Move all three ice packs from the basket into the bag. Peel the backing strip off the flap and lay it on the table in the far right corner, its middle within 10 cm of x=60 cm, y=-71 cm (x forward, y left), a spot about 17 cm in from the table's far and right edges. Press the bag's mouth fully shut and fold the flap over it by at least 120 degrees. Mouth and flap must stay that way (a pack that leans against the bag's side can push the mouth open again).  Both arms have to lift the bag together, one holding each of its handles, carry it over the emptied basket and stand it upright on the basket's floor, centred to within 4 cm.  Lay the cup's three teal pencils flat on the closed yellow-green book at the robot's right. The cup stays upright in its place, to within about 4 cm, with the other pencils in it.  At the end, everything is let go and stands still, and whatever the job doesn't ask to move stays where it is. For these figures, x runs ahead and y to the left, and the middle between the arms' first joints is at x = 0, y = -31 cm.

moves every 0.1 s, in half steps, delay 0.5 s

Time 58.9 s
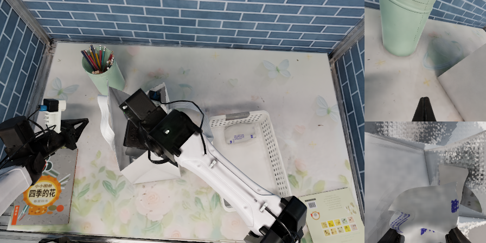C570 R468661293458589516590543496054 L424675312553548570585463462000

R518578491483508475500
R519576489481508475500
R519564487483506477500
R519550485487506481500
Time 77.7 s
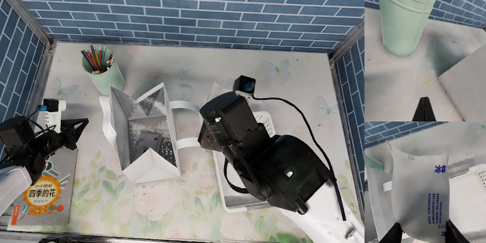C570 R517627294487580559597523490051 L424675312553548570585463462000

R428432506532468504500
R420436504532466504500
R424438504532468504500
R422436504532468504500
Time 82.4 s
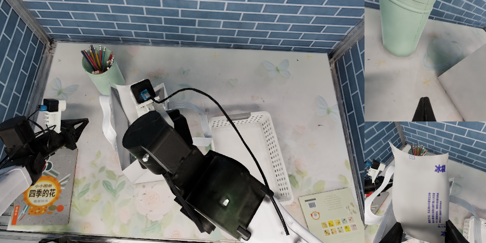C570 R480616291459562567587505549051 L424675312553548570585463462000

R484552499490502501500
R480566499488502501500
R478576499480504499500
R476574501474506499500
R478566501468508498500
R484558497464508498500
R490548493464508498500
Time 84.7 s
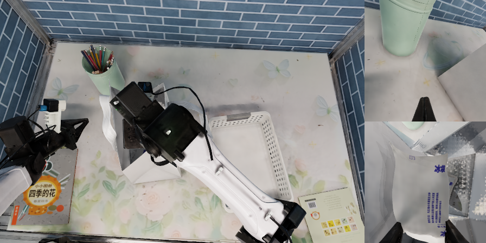C570 R470648292463590522592534516051 L424675312553548570585463462000

R500500500500500500504
R500500500500500500500
R502494500
R508494500
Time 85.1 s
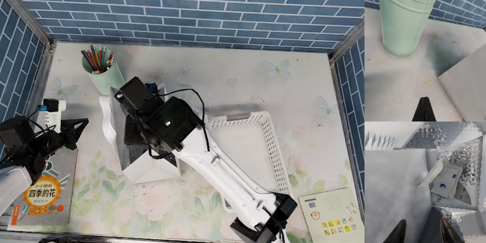C570 R469651292460591513592540502043 L424675312553548570585463462000

R508496498
R508496498
R508498496
R508500496
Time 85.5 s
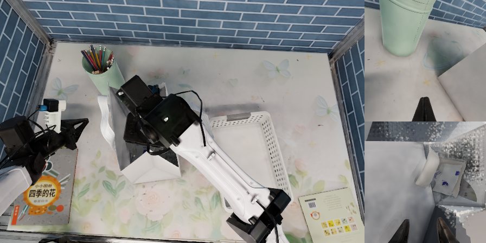C570 R468654293459591509591541495036 L424675312553548570585463462000

R510512497502508492514
R514526499505518488500
R516540507507528488500
R517542513511534487500
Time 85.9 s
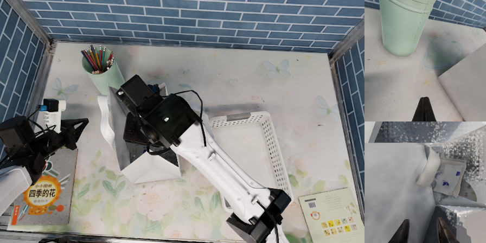C570 R468653293459591510591542495036 L424675312553548570585463462000

R501534524512534499500
R486530531513534511500
R476524533509534520500
R472514536507534524500
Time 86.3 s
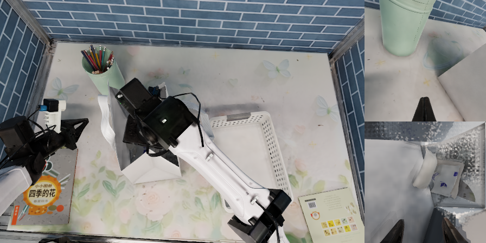C570 R469657292463592511592538492049 L424675312553548570585463462000

R475500527505526522500
R477496525503524520500
R483496521501522520500
R485500519499522518500
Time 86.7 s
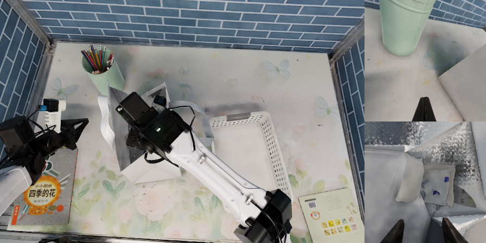C570 R470668294469593517592535480049 L424675312553548570585463462000

R490502509497516512500
R490496507497514512500
R490500507497514512500
R492506506497514512500
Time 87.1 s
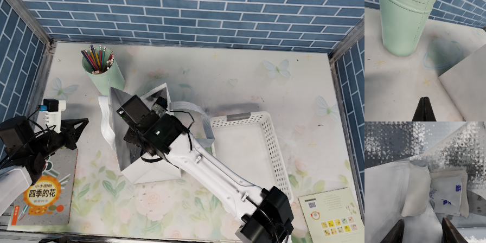C570 R466671298463590523585543469049 L424675312553548570585463462000

R492510508495516512500
R492510506495516510500
R496506504494514508500
R500506502494510506500
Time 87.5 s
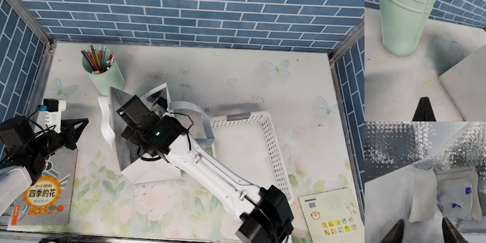C570 R464672300460588526580548463049 L424675312553548570585463462000

R502506502496508504500
R504506500496506502500
R504506500496506502500
R506506500496506500500
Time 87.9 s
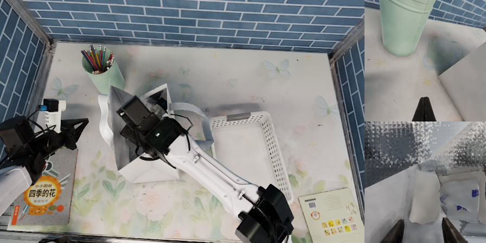C570 R462673301457586527576551459049 L424675312553548570585463462000

R506506500
R506506498
R506506498
R508504498
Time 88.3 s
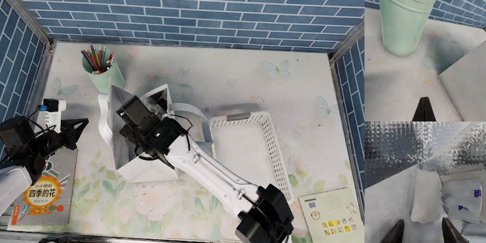C570 R462673301456585528574552458049 L424675312553548570585463462000

R508504498
R508504498
R508504498
R506502498
